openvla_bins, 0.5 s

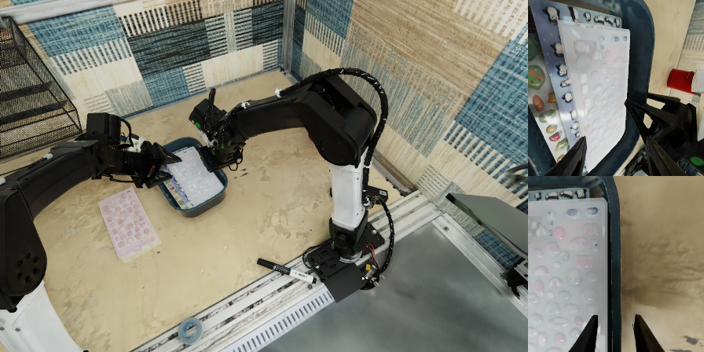R -142 -31 824, -34 35 87, 81 -36 46, 35. L -244 -23 755, 60 6 80, 55 -75 -36, 54. Camera 701, 0 -58 -81

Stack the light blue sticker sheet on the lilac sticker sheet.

128 132 133 128 128 127 94 131 130 133 127 128 128 145
